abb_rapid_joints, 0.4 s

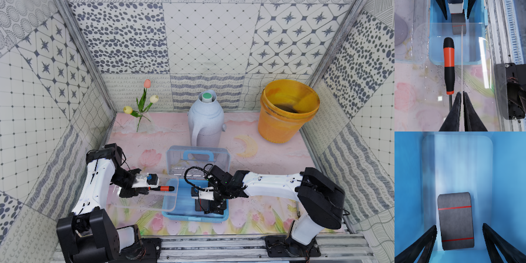R joints 56 96 53 -27 -9 -28, 168 9 37, 4 38 -92, 100 -5 2, 73. L joints 12 72 56 -81 27 109, 174 265 143, -3 -49 -87, -100 9 -1, 2. Camera -133 69 885, 63 -1 -77, -1 -100 0
T_ROB_R: MoveAbsJ [56.0,95.7,53.3,-26.7,-8.9,-28.4], vmax, fine, tool0;
T_ROB_R: g_MoveTo 73.5;
T_ROB_L: MoveAbsJ [11.6,71.7,55.9,-81.3,27.1,109.3], vmax, fine, tool0;
T_ROB_L: g_MoveTo 2.0;

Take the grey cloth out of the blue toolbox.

T_ROB_R: MoveAbsJ [55.9,97.2,51.5,-25.1,-8.7,-29.2], vmax, fine, tool0;
T_ROB_R: g_MoveTo 75.0;
T_ROB_L: g_MoveTo 0.0;
